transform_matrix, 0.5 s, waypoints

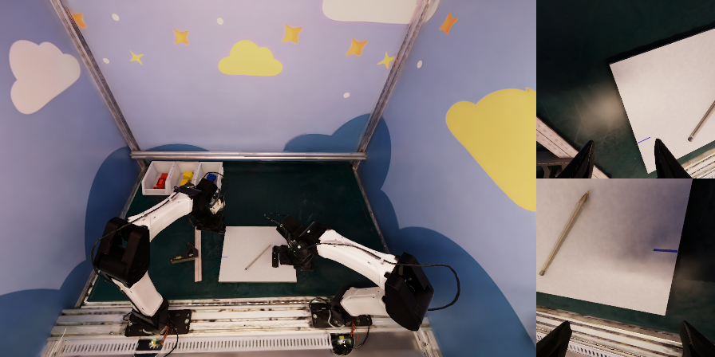R 148 -128 81, 2 24 -97, -5 -97 -24, 95. L 293 137 87, 2 -27 -96, -31 -92 25, 54. Camera -156 -26 891, 67 -5 -74, -4 -100 3
right matrix: 0.998 -0.052 0.019 0.148 -0.055 -0.970 0.237 -0.128 0.006 -0.237 -0.971 0.081; gripper: 0.095
left matrix: 0.951 -0.309 0.020 0.293 -0.293 -0.919 -0.266 0.137 0.100 0.247 -0.964 0.087; gripper: 0.054

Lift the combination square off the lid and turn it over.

right matrix: 0.998 -0.051 0.019 0.148 -0.054 -0.970 0.237 -0.128 0.006 -0.237 -0.971 0.081; gripper: 0.096
left matrix: 0.508 -0.857 0.085 0.247 -0.774 -0.498 -0.391 0.233 0.378 0.133 -0.916 0.088
